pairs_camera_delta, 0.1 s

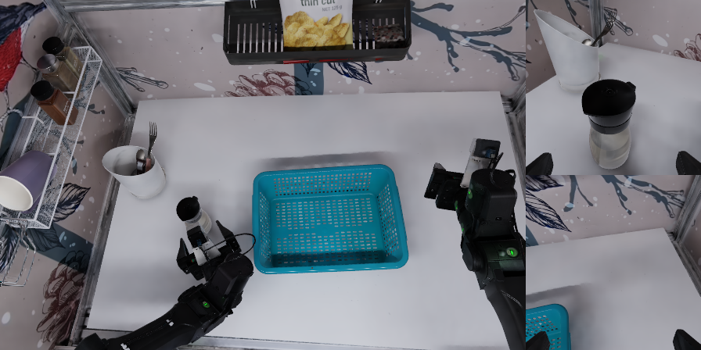R 392 -5 829, 19 -55 81, 98 15 -13, 85. L -144 140 981, -40 -64 65, 89 -44 11, 86. Camera 1057, -10 -44 -89

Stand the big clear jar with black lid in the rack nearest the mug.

R: position x=+0 y=+1 z=+6 rotation rx=-0.9 ry=-0.2 rz=-0.1 grip=-1 | L: position x=-1 y=+1 z=+1 rotation rx=+0.0 ry=-0.9 rz=+0.2 grip=+1
